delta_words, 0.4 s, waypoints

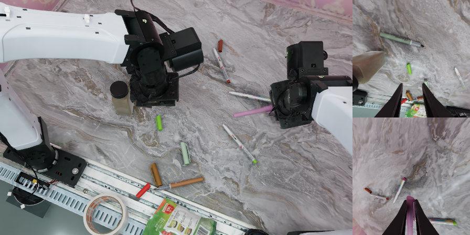R 256 626 333, 11 91 39, 22 36 -91, 16. L -40 610 332, 6 100 7, 100 -6 0, 36. Camera 703, 0 90 44, 100 0 0

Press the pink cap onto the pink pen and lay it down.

R right 107 down 24 near 80 tipnear 19 cw 27 tipright 3 close 16 L left 9 down 37 near 3 tipaway 10 ccw 9 tipleft 5 open 1
